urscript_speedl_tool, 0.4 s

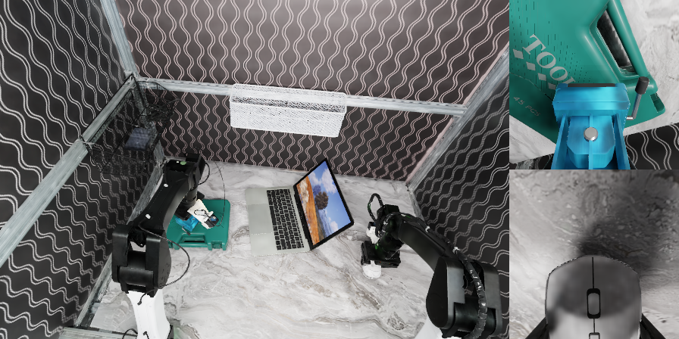R 431 844 349, 0 100 -2, 99 0 -11, 58. L -205 737 466, -20 98 9, -50 -2 -86, 35. Camera 876, 3 74 68, 100 -3 0

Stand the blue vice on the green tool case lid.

speedl(in_tool([0.000, 0.000, 0.000, 0.00, 0.00, 0.00]), a=5) # right
rq_move(113) # right
speedl(in_tool([0.029, -0.071, 0.036, 0.03, 0.01, 0.23]), a=5) # left
rq_move(254) # left
